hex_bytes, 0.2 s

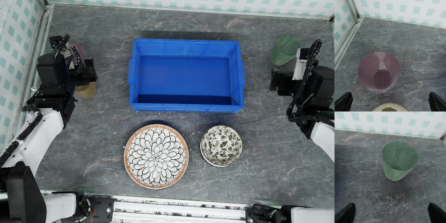R 398 722 355, 9 56 82, 99 -9 -5, 93. L -279 711 375, -9 58 81, 99 -2 12, 93. Camera 846, 1 96 29, 100 -1 0

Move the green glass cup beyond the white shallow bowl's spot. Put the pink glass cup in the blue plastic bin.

8E982D8C080E6EB8420008267B28358036D67F5000
